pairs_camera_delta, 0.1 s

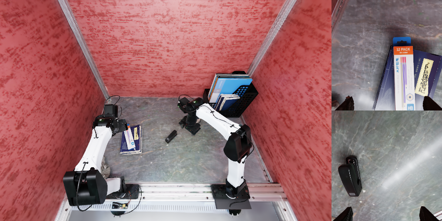R 138 126 834, -3 63 78, 72 55 -42, 69. L -291 107 810, -17 20 96, 94 -27 22, 73. Camera 883, 1 -63 -78

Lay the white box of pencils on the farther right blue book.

done
